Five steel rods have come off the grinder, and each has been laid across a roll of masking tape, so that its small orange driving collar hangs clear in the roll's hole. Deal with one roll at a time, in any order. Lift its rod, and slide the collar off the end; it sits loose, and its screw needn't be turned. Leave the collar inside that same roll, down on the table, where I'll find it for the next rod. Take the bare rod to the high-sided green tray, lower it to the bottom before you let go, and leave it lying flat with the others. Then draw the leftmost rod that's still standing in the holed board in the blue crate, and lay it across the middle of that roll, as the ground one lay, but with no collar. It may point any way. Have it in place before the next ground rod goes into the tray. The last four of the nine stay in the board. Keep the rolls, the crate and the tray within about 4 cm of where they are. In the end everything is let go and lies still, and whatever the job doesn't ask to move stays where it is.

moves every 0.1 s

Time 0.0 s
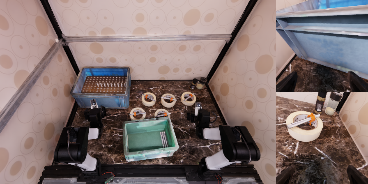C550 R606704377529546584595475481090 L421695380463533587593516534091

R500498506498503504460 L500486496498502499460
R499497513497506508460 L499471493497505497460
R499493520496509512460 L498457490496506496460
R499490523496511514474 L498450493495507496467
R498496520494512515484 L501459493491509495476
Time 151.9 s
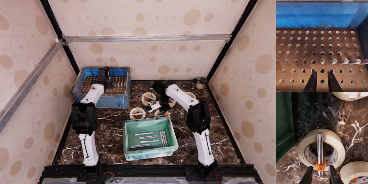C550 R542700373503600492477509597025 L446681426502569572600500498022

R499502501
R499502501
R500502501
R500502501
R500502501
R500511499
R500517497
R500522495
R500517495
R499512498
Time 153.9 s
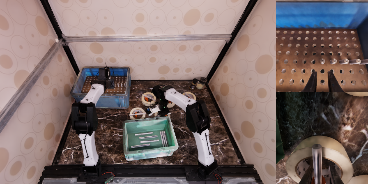C550 R541710373502600492477508597026 L446681426502569572600500498022

R501502495
R501502495
R501501496
R500499498
R500498499
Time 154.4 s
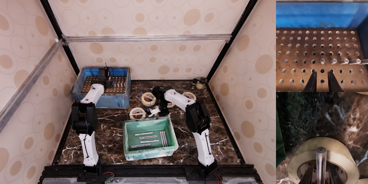C550 R542712372503600491477510597026 L446681426502569572600500498022

R500497500
R500497500
R500498500
hold
hold
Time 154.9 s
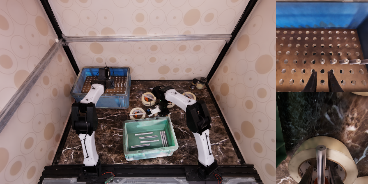C550 R542711372502600492477509597026 L446681426502569572600500498022

hold
R500500500500499500474
R500500500500499500474
R500501500500499500490
R500500500500500500490
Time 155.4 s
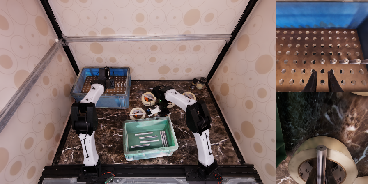C550 R542711372502600492478509597011 L446681426502569572600500498022

R500500500500500500490
R500492498499500501490
R499483497498500503490
R493478497498500507490
R487473497498500511490
R478474498498500517490
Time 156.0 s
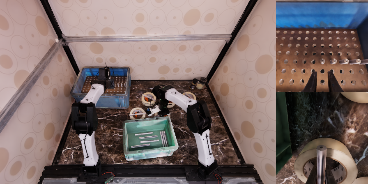C550 R540708370498599489477510597011 L446681426502569572600500498022

R472477498497499521490
R472483498496499524490
R473487499496499526490
R477487500496499527490
R480488499495499527490
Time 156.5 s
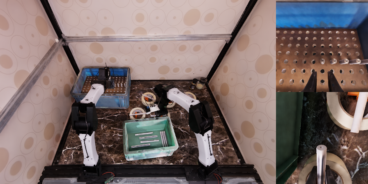C550 R532705368477596484475510596011 L446681426502569572600500498022

R479486499496499525490
R477485498497499523490
R480482498498499517490
R485481498499499512490
R488473501501500506490
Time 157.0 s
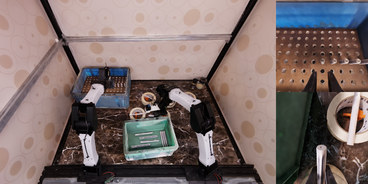C550 R527704366459588478473511596011 L446681426502569572600500498022

R489465502502500502490
R487447502506502499490
R486436498508504495490
R488432487508506492490
R491432480508508490490
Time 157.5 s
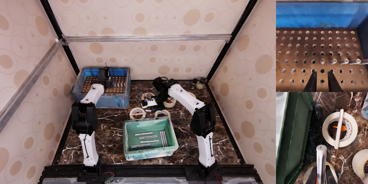C550 R521685366461591488474502596011 L446681426502569572600500498022

R494442469507510488490
R495452461506511487490
R496471457504511487490
R495484459503511489490
R497494466503511490490
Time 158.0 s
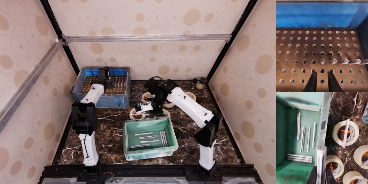C550 R516669348474596496479498598011 L446681426502569572600500498021

R497504468502511491490
R495509470502510492490
R494510473503510494490
R493505485504508497490
R493503491504508499490
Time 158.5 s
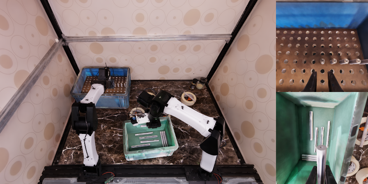C550 R515673334485599497485500599011 L446681426502569572600500498021

R493502494504507500490
R493503492503506500490
R493502491503505500490
R493501494503504501490
R494500497503504501490
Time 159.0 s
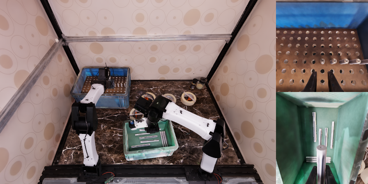C550 R514675329488599499488500599011 L446681426502569572600500498021

R494500498503504501490
R494500498503504501490
R495500497503503501490
R495499498503503501490
R496498501503502502490
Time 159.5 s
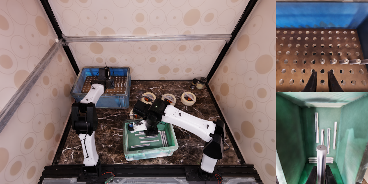C550 R513677326490599500490499600011 L446681426502569572600500498021

R496497503502502502490
R497497505502502502490
R496497505502502502490
R496497505502502502490
R496497505502502502490
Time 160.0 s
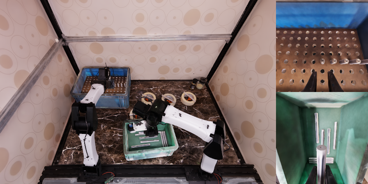C550 R513677326489599500491499600011 L446681426502569572600500498021

R497497504
R497497504
R498497503
R498497502
R499498502
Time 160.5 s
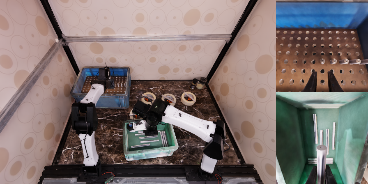C550 R512676326488599502492498600011 L446681426502569572600500498021

R499498501
R499498501
R499498500
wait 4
R500514495496499500490
R500528489492498500490
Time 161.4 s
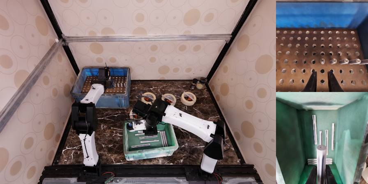C550 R512677326487599502492497600011 L446681426502569572600500498021

R501533487490498499490
R501541483487497499490
R498544483486496500490
R498542484486496500490
R499544484486496500490
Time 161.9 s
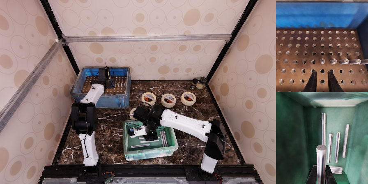C550 R512688321487599490491509599011 L446681426502569572600500498021

R498548484485496500490
R500549484485496499490
R500553485485496498490
R500554485485496499490
R501548486486497499490
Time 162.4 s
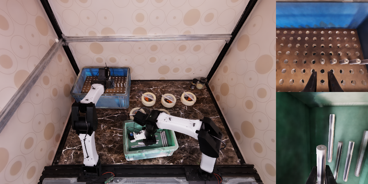C550 R512701318487597479489519597011 L446681426502569572600500498021

R502546488488497499490 L500508505
R502542490491498499490 L500515509
R503533491493498499490 L500515509
R504529491494498498490 L501521512
R505525491494498498490 L501525513
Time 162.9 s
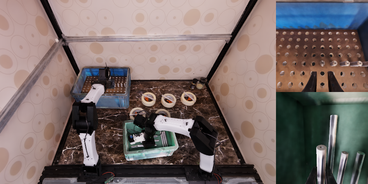C550 R511711318485596475488523597011 L446682427502569573600500498021

R506524491494498497490 L501525514
R508523489493498496490 L500519512
R509522489493498495490 L500513512
R510521488493498495490 L501508512
R510521488493498495490 L500509513
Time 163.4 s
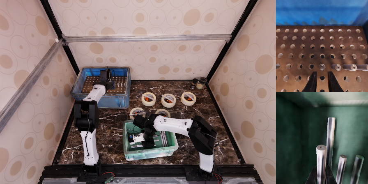C550 R510712319484596476487522597011 L446687429502570571600500498021

R510521488493498495490 L500512513
R510521488493498495490 L500515512
R511521488492498495490 L500515511
R511521488492498495490 L500512509
R511520487492498495490 L500508508
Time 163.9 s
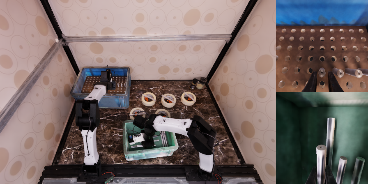C550 R509713319484596476487522597011 L446690431502570572600500498021

R511519488493498495490 L500506507
R511518488493498495490 L500506507
R511518488493498495490 L500506507
R510516489494499496490 L500507506
R507510493496499497490 L500506505
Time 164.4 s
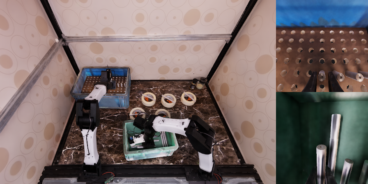C550 R510715317485595473486525596011 L446691433502569572600500498021

R507509493496499497490 L500505502
R507509493496500497490 L500502502
R507509494497500497490
R507509494497500496490
R506508495498500497490
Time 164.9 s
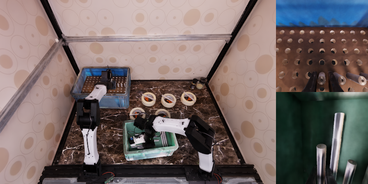C550 R511716317485595471486527595011 L446692433502569572600500498021

R505507496498500497490
R505507497498500497490
R505507497499500497490
R505506497499500497490
R505506497499500497490
R505506497499500497490
R505506497499500497490
R505506497499500497490
R505506497499500497490
R505506497499500497490
R505506497499500497490
R505506497499500497514 L499500499500500500479
R505506497499500497509 L498500499500500500479
R505491498499500497507 L498495498499500500491
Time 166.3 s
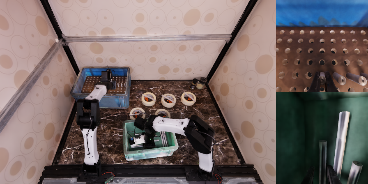C550 R511716315485594468486530594020 L446692433502569572600500498011

R505478502502500497500 L498490497499500500490
R504457507504500497500 L498478497498499500490
R500436513508500498500 L498467497
R497424520512502502500 L499457496
R502420520514504503500 L499453494
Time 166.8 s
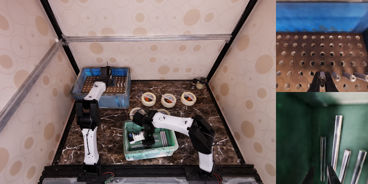C550 R511704317488595470487529595020 L446683434502570571600500498011

R518433522515510503500 L499451493
R530447526516516503500 L499450492
R529463523513515502500 L499462492
R529469523513515502500 L499467484496499498490
R525471524513514502500 L498470476494497495490
